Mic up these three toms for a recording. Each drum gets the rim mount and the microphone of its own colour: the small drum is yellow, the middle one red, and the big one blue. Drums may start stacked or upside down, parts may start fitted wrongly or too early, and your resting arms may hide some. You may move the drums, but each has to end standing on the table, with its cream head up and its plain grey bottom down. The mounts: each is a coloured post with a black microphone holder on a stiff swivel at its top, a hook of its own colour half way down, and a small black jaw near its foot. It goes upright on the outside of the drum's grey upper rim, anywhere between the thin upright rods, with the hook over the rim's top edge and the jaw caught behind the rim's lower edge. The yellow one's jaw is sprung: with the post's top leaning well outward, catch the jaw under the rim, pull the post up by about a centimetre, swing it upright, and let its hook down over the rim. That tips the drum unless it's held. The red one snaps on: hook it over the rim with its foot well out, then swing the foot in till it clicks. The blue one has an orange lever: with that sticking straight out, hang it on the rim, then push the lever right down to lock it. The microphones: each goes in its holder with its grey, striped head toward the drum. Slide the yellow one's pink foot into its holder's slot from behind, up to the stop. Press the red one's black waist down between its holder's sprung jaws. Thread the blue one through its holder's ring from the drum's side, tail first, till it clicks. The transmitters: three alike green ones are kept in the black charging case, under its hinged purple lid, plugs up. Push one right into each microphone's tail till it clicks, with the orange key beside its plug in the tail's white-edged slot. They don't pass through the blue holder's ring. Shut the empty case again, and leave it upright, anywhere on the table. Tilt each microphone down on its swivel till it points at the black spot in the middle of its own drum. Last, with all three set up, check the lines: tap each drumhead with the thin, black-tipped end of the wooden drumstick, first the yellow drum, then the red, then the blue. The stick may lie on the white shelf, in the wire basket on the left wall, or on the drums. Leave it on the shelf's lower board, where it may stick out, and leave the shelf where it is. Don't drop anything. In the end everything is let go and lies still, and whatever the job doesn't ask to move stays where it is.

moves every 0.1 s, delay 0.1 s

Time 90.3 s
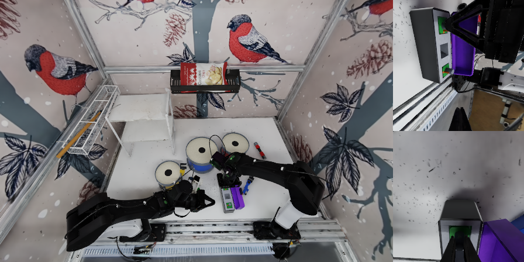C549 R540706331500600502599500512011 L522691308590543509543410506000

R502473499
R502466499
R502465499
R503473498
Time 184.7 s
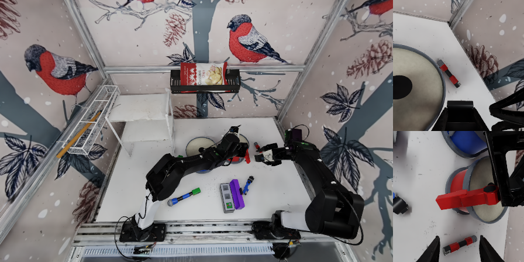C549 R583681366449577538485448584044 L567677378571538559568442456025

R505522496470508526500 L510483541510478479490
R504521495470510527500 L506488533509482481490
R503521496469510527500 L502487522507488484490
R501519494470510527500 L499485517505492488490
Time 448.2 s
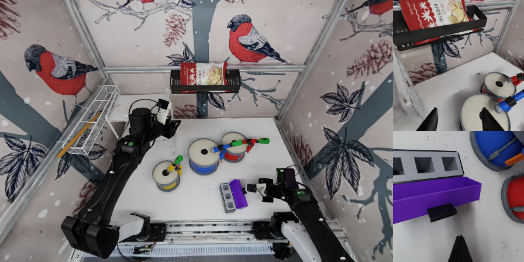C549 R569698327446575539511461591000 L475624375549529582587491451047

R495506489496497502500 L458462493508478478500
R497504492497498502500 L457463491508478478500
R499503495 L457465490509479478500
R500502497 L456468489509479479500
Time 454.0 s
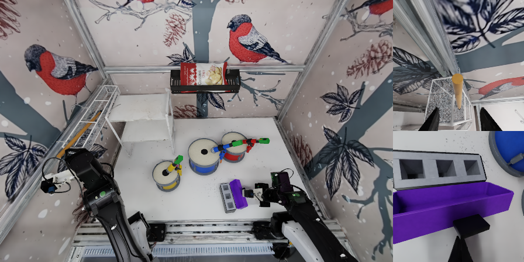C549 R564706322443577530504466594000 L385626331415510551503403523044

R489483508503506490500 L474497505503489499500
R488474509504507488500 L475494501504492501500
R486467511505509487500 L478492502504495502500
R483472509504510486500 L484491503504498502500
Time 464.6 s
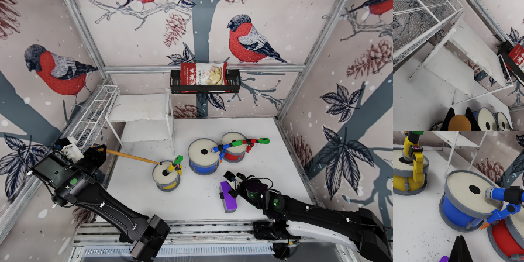C549 R533679335438535570563468571000 L413629342503535594572434523013

L508478521502492498490
L512477523503492499490
L510479519503494499490
L510479520503493499490
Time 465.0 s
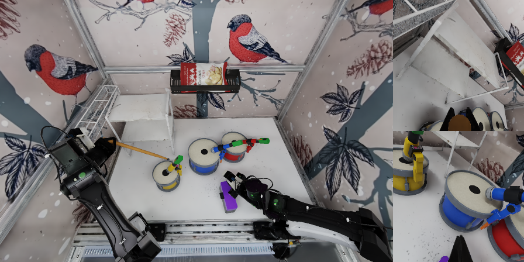C549 R533679335438535570563468571000 L421628350506538592571433522013

L510477521504491500490
L512476519505494501490
L514476518506493500490
L514477518506492500490
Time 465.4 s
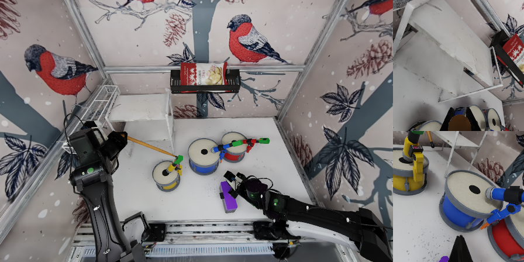C549 R533679335438535570563468571000 L427627356505540592571434525013

L514477515506493500490
L516475515507493500490
L516474517507492499490
L517474516508493499490
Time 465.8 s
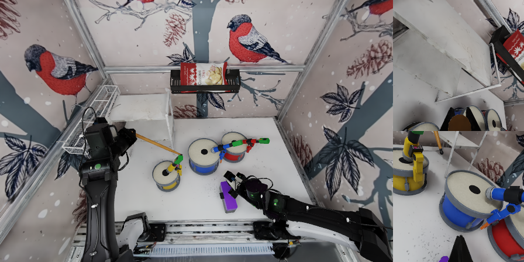C549 R533679335438535570563468571000 L437628360506542591573436524013

L519474518508493498490
L520474519508493498490
L523473520508493497490
L526473522509494497490
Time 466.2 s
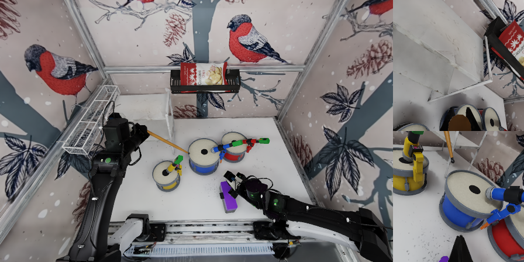C549 R533679335438535570563468571000 L449628366508543590575438523013

L526473522509493496490
L528473523509494496490
L517472518509493495490
L517473518509493495490
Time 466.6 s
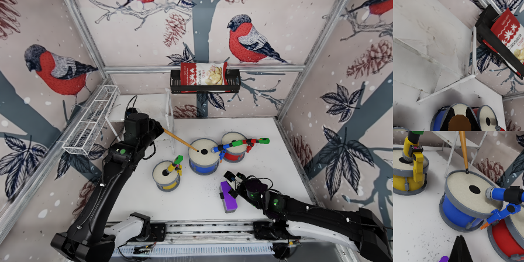C549 R533679335438535570563468571000 L460628371509543590576439521013

L521474519509494495490
L529475523508495495490
L522477519508496494490
L521478520507495494490
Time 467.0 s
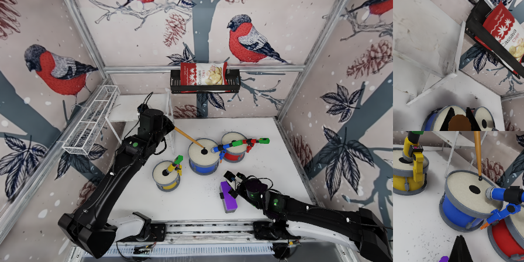C549 R533679335438535570563468571000 L471629377510543590578440520013

L523477520508496493490
L532476524508496493490
L525479519507497493490
L524481519507496494490
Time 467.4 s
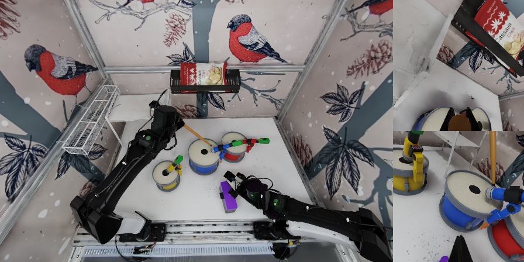C549 R533679335438535570563468571000 L481629382511542590578440518013

L524481520507496493490
L531480525507496493490
L525481520506497493490
L522486520506496493490
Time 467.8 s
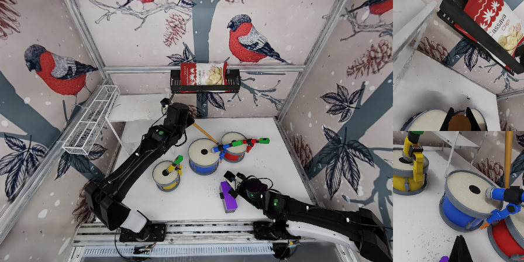C549 R533679335438535570563468571000 L491631388512542590579440517013

L519487518506496493490
L522486520507496493490
L521487519506496493490
L515486516506496493490
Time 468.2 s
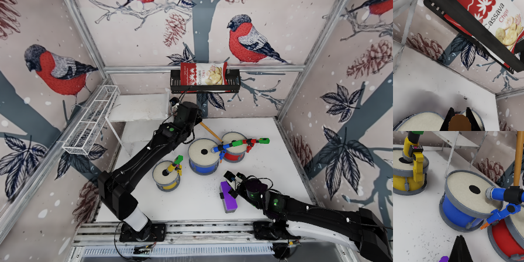C549 R533679335438535570563468571000 L498634392513542590579441517013

L509486512506496493490
L504486509506496493490
L503487508506496493490
L502492508505496493490
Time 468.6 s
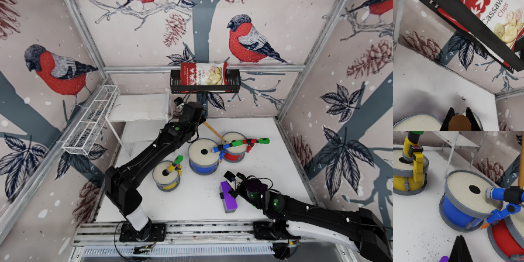C549 R533679335438535570563468571000 L500634394513540591578440516013

L503497507504496494490
L503502507503496495490
L503504507503496495490
L502501507503496495490
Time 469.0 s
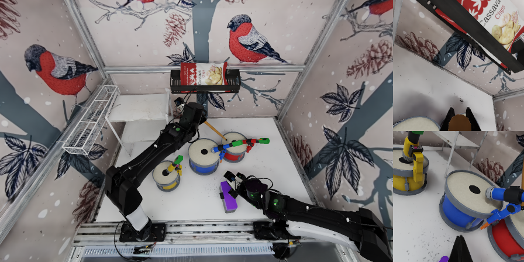C549 R533679335438535570563468571000 L501635395513539591578439515013

L501498506503496495490
L500494505503496495490
L500494505503496495490
L499495505502496496490
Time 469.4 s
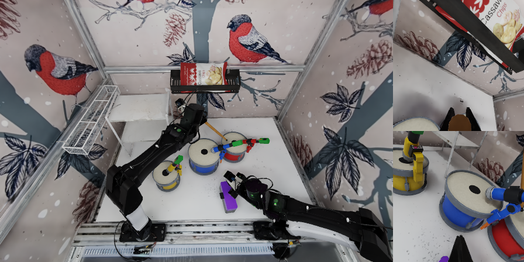C549 R533679335438535570563468571000 L501636395513539591577438515013

L499495505502497496490
L500496504502497496490
L500495503502498497490
L500495502
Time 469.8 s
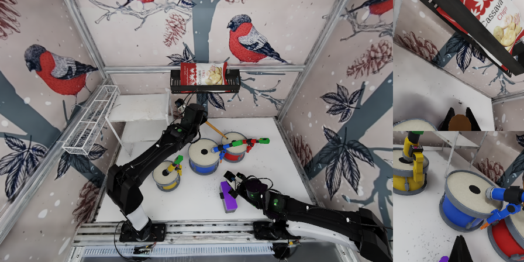C549 R533679335438535570563468571000 L501636396512537592575436516013

L500497501
L500498500
L500498500
L500498500
L500498500
L500498500
L500498500
L500498500
L500498500
L500498499
L500498500
L500498500
L500498500
hold
